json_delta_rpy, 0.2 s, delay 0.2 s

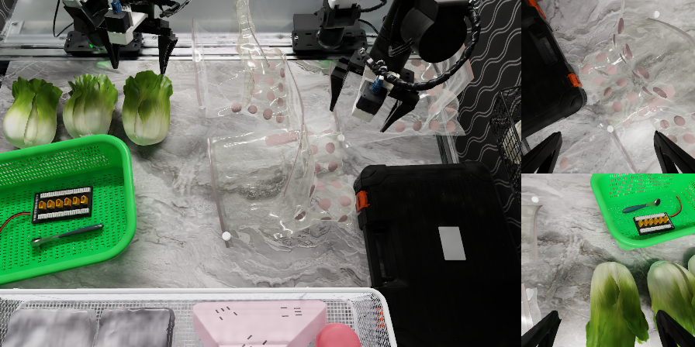R 213 -128 179, 72 -13 -68, -11 -99 7, 92. L 355 290 218, 41 -23 -88, -44 -90 3, 92. Camera 677 113 716, -38 0 -92, 1 100 0

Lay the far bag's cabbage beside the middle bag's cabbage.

{"right": {"position": {"x": 0.3, "y": -0.3, "z": -0.1}, "grip": 1.00}, "left": {"grip": 1.00}}
